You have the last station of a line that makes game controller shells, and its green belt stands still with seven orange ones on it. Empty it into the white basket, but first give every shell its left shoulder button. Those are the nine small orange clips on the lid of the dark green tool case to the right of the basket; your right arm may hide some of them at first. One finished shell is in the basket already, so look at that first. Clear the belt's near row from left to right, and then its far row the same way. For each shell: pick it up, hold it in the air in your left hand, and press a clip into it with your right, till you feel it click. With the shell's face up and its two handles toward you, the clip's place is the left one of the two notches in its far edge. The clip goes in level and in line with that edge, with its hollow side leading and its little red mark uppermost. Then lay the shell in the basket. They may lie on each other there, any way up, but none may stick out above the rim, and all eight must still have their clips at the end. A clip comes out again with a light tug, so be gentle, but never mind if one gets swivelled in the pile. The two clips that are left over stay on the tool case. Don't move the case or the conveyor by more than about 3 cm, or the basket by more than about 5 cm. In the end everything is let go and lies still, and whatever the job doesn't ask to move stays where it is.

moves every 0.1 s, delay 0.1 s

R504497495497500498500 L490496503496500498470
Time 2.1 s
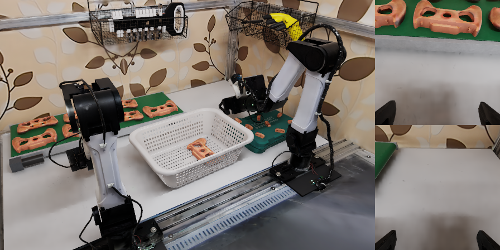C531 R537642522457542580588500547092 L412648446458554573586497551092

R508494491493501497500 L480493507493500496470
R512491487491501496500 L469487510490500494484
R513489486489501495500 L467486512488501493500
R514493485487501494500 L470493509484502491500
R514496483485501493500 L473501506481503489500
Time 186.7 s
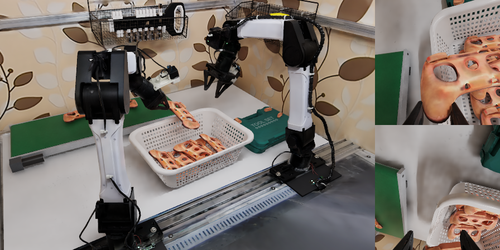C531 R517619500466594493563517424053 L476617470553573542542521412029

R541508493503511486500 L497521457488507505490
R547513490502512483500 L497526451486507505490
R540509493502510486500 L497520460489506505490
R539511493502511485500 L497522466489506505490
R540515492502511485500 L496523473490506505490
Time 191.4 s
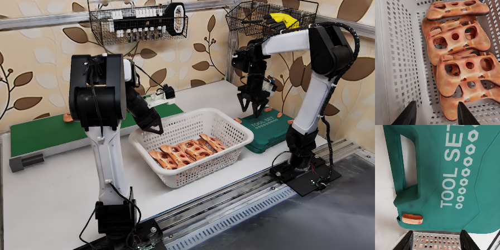C531 R552635487498600499559501419053 L470626450549584525540504409045

R525503480495479500500 L468479517507482495500
R527502480495479501500 L466480521510482495500
R528501481495477501500 L465480525512482495500
R527502482495478501500 L468481524513484496500
R528501484495477501500 L466485524513483496500
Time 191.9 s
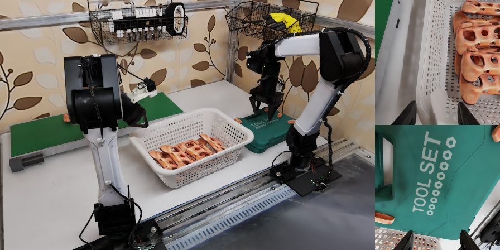C531 R563634482497600496574500433053 L456623455543581539561505421045

R529502485495476501500 L465489525513483495500
R527502487495478501500 L468491522512484495500
R528502491495477501500 L465492524512483495507
R529501495495475501500 L464495526512483495507
R527502498495477501500 L466497525511484496500
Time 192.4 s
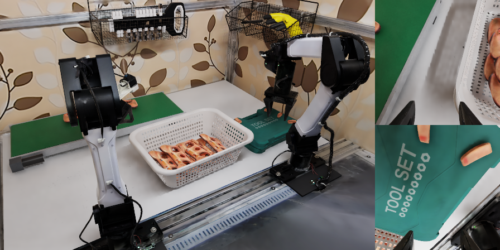C531 R575633479497600493586499449053 L442622462536575556577510437050

R526501506496476501500 L463500526511483496500
R524500514496474501500 L461501526511482496500
R522499518497476501500 L463500525511483496500
R522498522498475501500 L460500526512482497505
R522499523498475501500 L458499527512481497505
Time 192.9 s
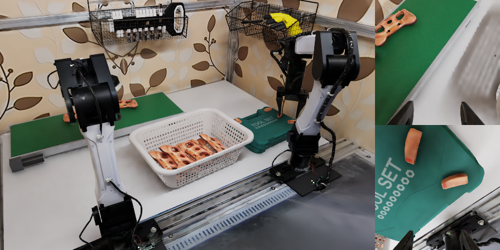C531 R585633482497599488595499469053 L429625469526569568589510456052

R520499522498477501500 L459499525511482498500
R518506519498480501500 L456499525511480499500
R515511516498482501500 L453499525512479499500
R513513516499484501500 L456498523511480500500
R508510513500488501500 L453499523511480499500
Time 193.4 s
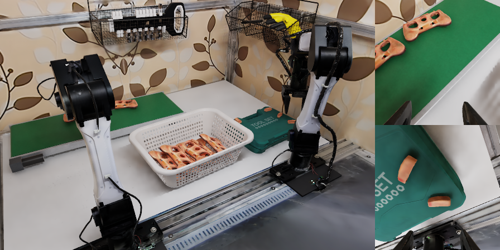C531 R592635488498599483599500490053 L416628477514562577597508476056

R505505511501492500500 L452498524512479499500
R503502508502495500500 L454495523512480500500
R502502507501497500500 L451491525513479501500
R501502506 L448486527514478501500
R501502506 L450482527514479502500
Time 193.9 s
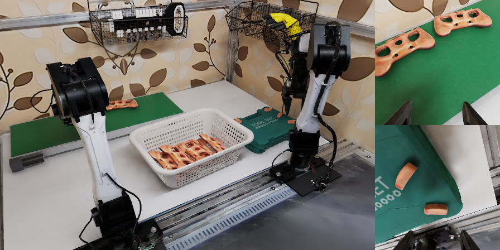C531 R594636490499599484600501497053 L403635482500559581600504498056

R501502505 L450484526514479502500
R501501503 L453486523514480502500
L455487521513481502500
L460487517512483502500
L466487515511486503500
